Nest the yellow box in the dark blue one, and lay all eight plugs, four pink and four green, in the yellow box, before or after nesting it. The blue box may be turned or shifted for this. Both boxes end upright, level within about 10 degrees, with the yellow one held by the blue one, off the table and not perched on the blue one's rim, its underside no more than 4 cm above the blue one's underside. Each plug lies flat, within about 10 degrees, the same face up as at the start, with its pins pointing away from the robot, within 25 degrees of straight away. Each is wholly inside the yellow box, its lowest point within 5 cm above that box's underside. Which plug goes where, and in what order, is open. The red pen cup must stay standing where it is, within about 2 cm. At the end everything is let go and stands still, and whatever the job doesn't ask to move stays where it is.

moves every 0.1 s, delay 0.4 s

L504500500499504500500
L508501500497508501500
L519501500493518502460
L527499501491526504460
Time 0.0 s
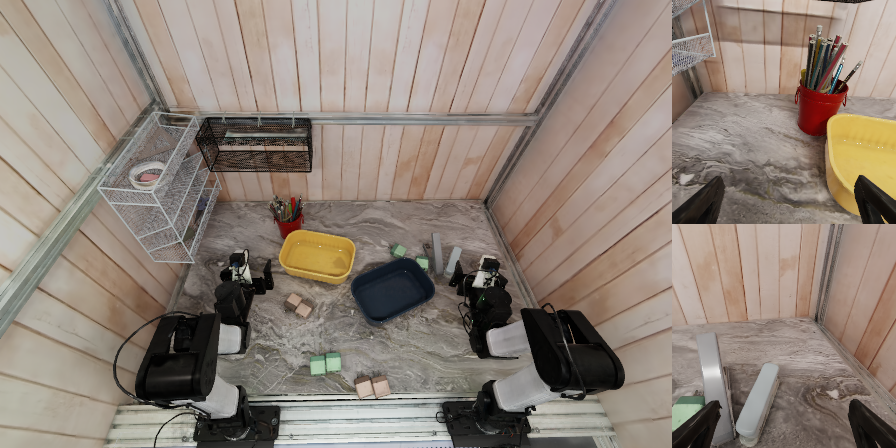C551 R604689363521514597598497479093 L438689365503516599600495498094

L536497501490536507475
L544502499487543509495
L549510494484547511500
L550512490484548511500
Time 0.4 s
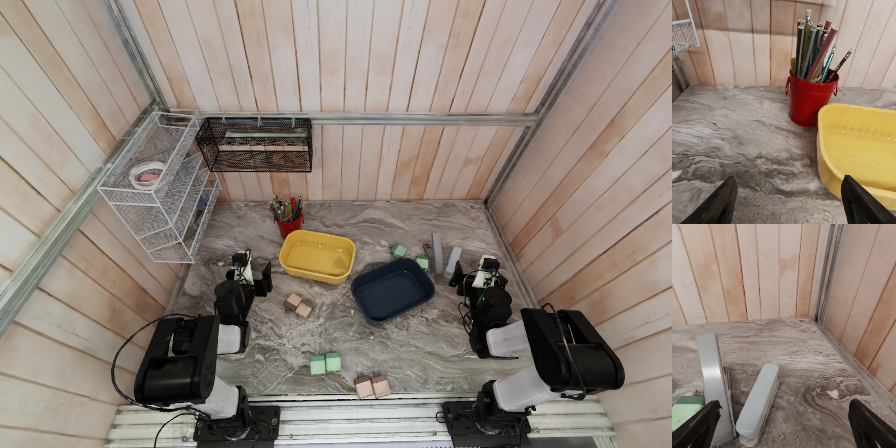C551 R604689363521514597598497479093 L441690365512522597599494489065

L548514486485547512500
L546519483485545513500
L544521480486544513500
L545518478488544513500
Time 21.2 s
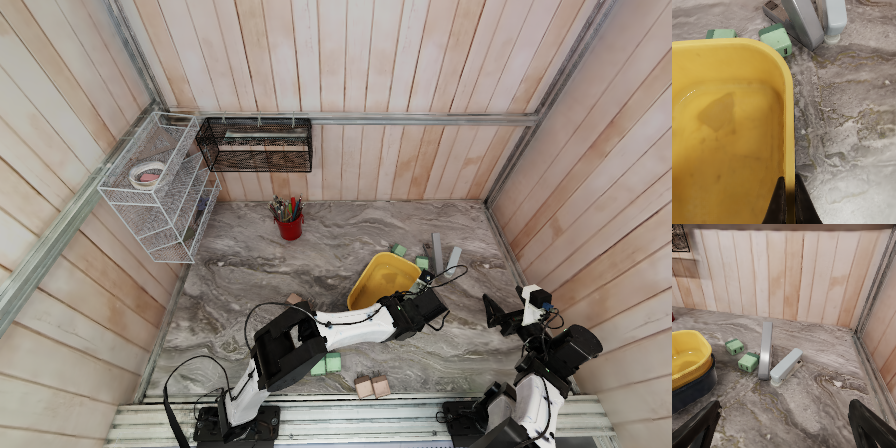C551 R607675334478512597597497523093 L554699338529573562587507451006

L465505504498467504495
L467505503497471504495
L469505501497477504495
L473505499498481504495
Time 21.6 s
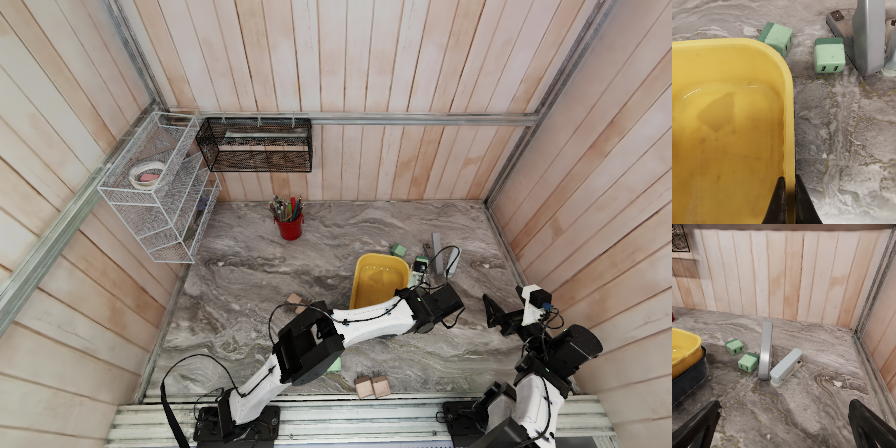C551 R607675334478512597597497523093 L552699344506573569599506485006

L476505498498486504495
L479505499498490504495
L482505499498493504495
L484505500498494504495
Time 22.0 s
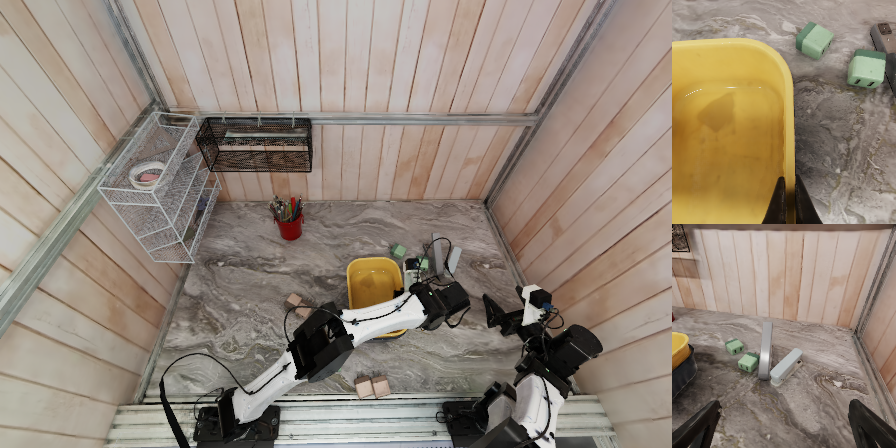C551 R607675334478512597597497523093 L548699345491573568600506507006

L485505500498494504495
L486505500498495504495
L489505499498497503495
L493504498498498503495
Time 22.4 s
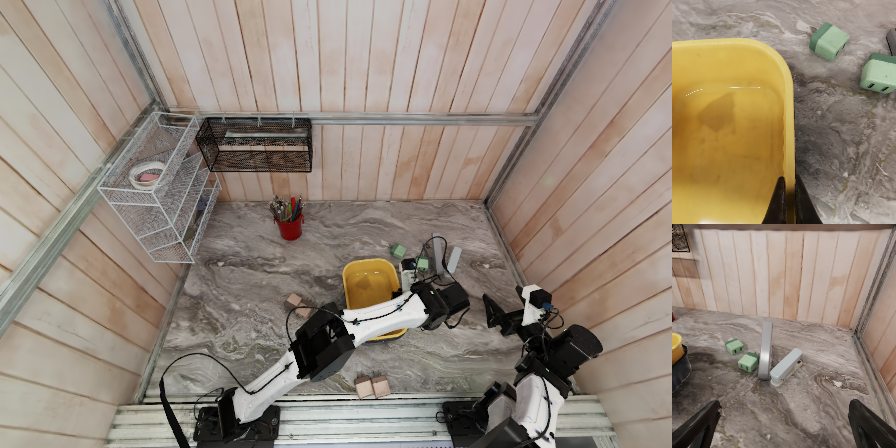C551 R607675334478512597597497523093 L547699345487573567599506513006

L495503498498500503495
L497503498498501502495
hold
hold
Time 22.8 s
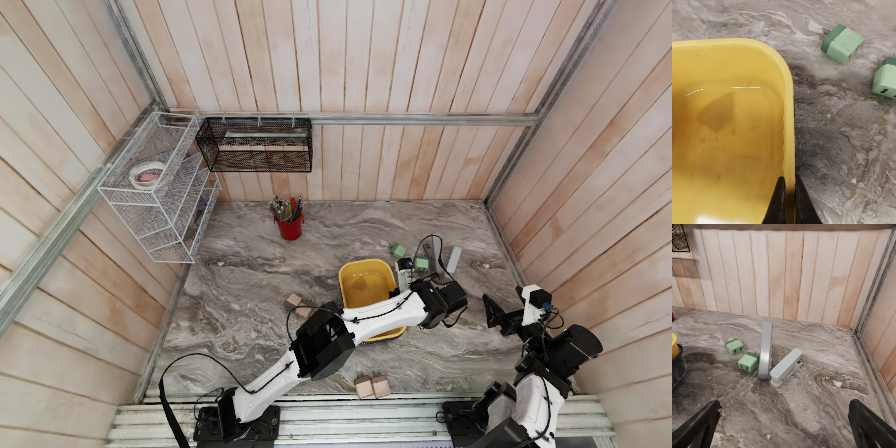C551 R607675334478512597597497523093 L544699345483573566598506518006

L500498499
hold
hold
hold
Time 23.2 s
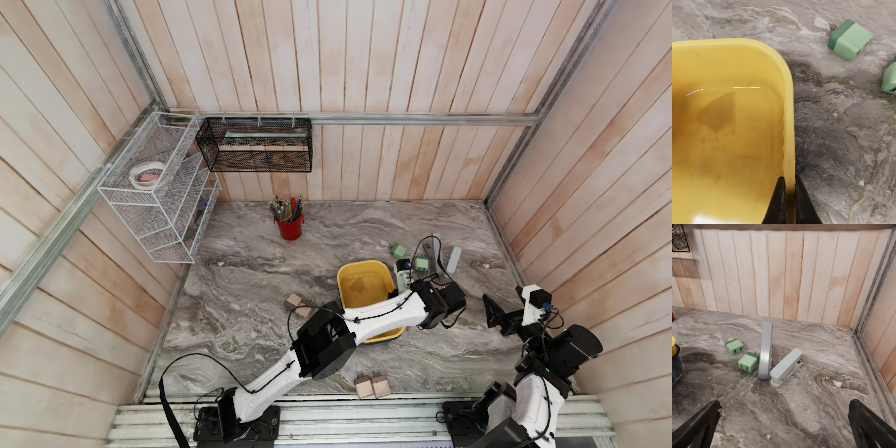C551 R607675334478512597597497523093 L543700345482573566598508519006

hold
hold
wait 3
L500498499500500500540
L500498499500500500540
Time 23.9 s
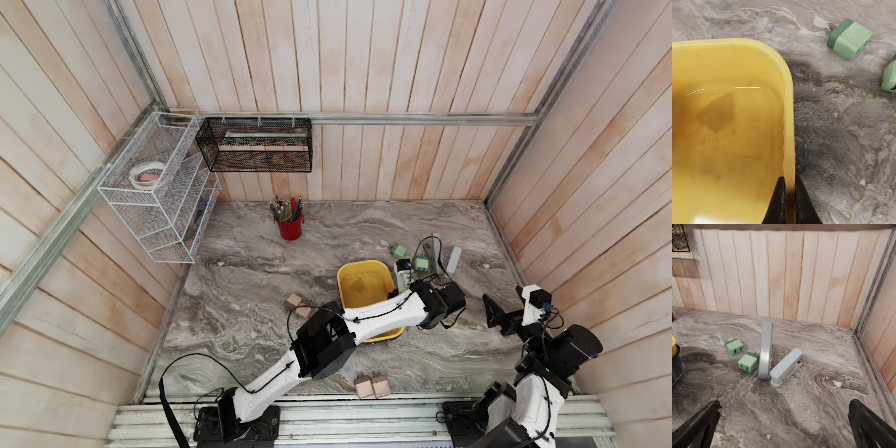C551 R607675334478512597597497523093 L543700345482573566598509518006

L501497500501499499528
L501495502
L501495502503499499500
L502495503503499499500
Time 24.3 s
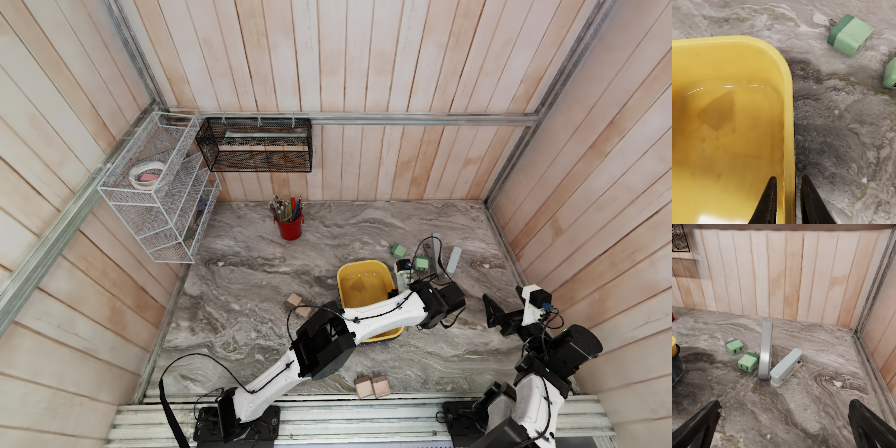C551 R607675334478512597597497523093 L543701344482574564598510516031

L501495503503499499500
R500497500 L501490503503499499500
R500494500498500500500 L502485503
R498487499496500500500 L500473502
R496481498493500499500 L498464501
R487486492489500499500 L489462499
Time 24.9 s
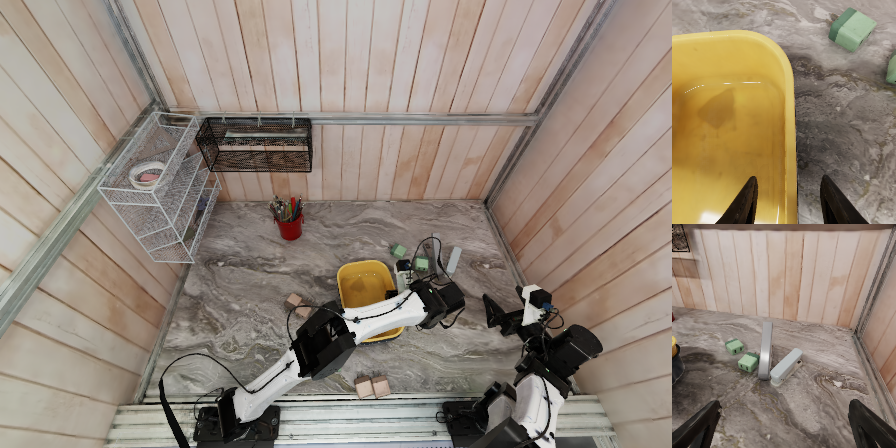C551 R607675334478512597597497523093 L543701344482575564598510516045

R476496487485499501500 L481462498501500500500
R463514479480499502500 L471469496
R456527474477499503500 L463478496501501501500
R456534472477501504500 L458488496
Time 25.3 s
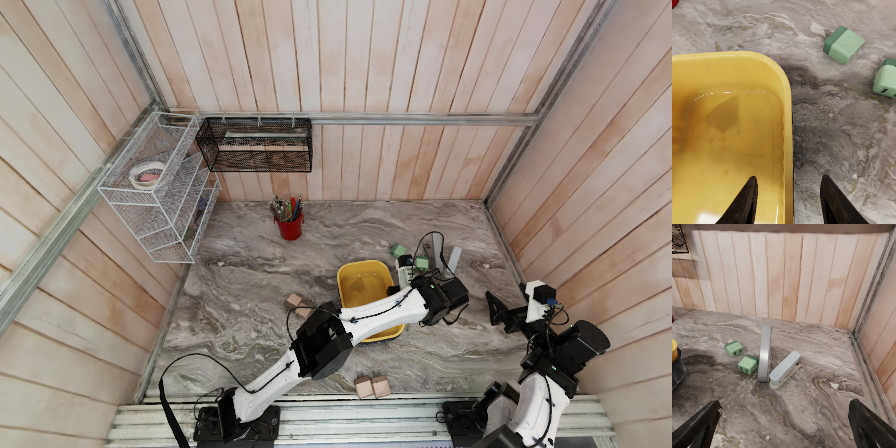C551 R607670334478515597597496522093 L543695345483574565598509517045

R461535472477503503500 L460494498
R472531476479506503500 L458495498502503499500
R482526479481508502500 L455493498502503497500
R491521484484511501500 L449491497502504497500
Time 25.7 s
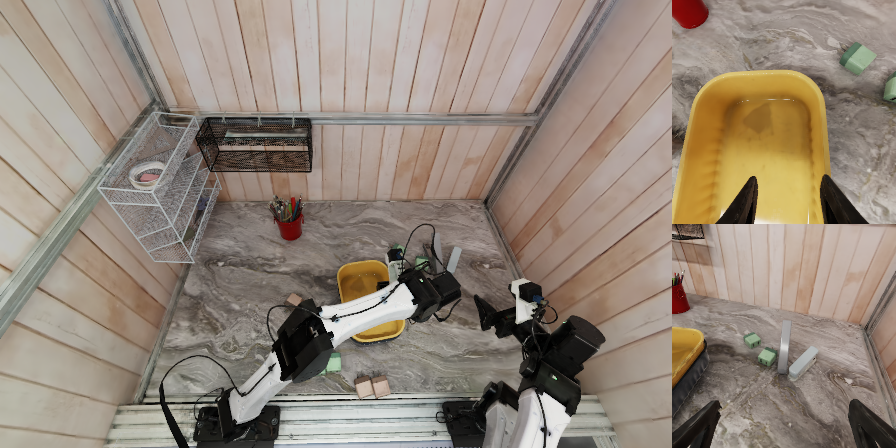C551 R597667330475524594596494527093 L535686342482574564598510517045

R495516487488512500500 L447490496502504496500
R498511489490513500500 L445491495501504497500
R501508492492514500500 L445494494500505497500
R501505493493514500500 L444496494500506498500
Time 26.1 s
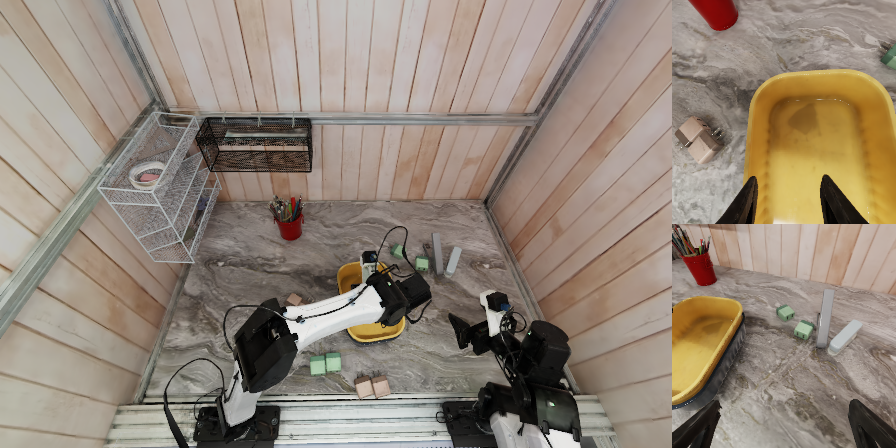C551 R580676321467541585593501536093 L515684339480574564598513517045

R500505495494514500500 L443497493500506498500
R497506494493514499500 L449497494500506499500
R495507494493514499500 L456497495499507499500
R491507492493514500500 L472500497499507500500
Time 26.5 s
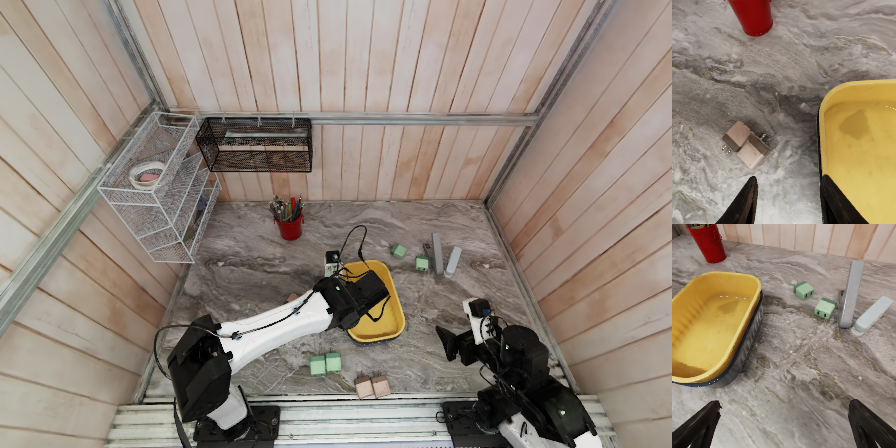C551 R572681316466551579593504538093 L492679337481573565598510517045

R488507492493514501500 L483503498498507500500
R481508489492513501500 L498505501498507500500
R475508487491512502500 L504507502498506500500
R468510484489511503500 L508506503499505499500
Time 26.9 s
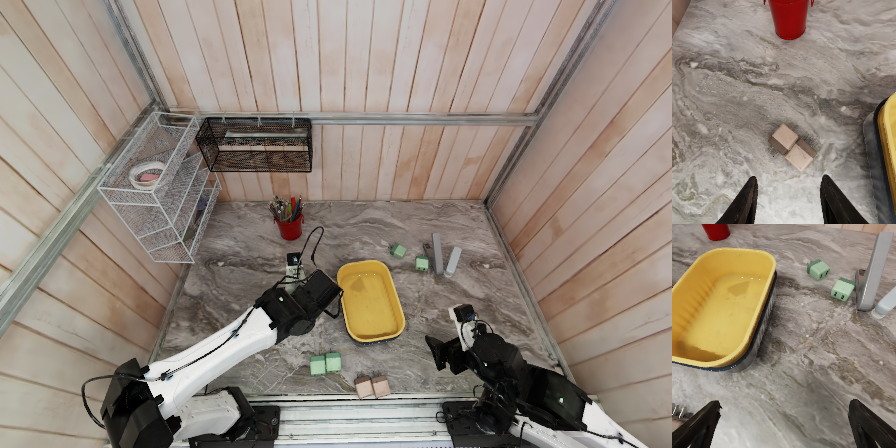C551 R565685311467560573592505538093 L471676334483573567598508517045

R464511483489511504500 L507505503499503499500
R459512480487509505500 L507505503499503499500
R453512478486508506500 L507504503
R447515474484506506500 L506504503
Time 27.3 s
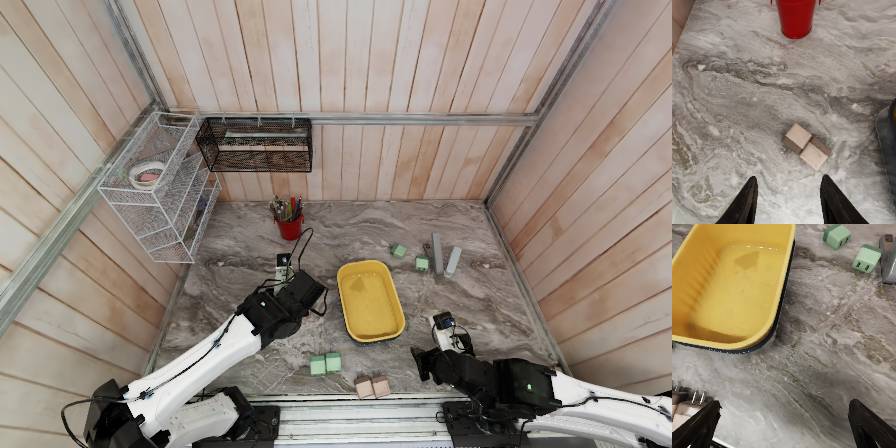C551 R556690305472571565594505535093 L467676333484573566599510513045

R444519471482504506500 L504504502
R449522472482503506500 L502504502
R456524474482502505500 L501502501
R470521481486502504500
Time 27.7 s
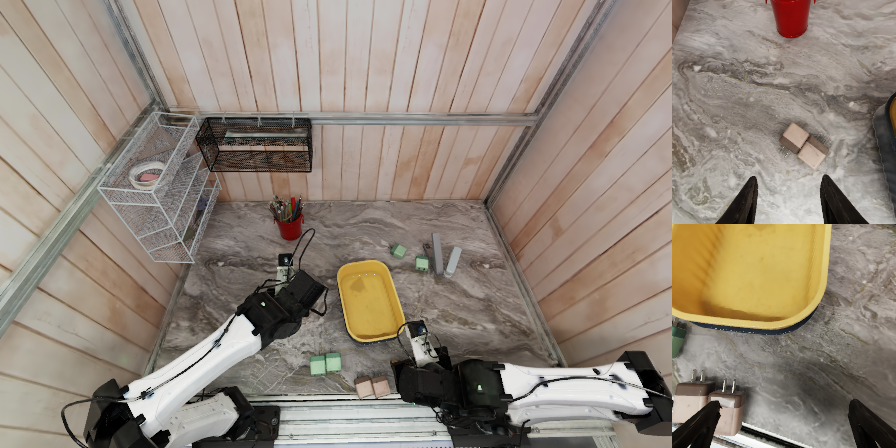C551 R543697298478580556596506529093 L468676333486573566599509511045

R479517486489501503500
R488509491493501503500
R493504495496500502500
R497502498
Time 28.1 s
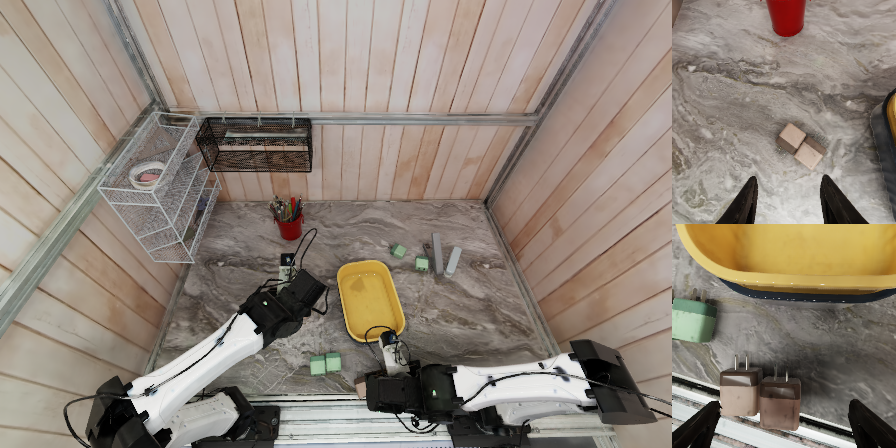C551 R529705291478588542596512525093 L469677334487574566599509510045

hold
R502502500
R503502500
R503502500
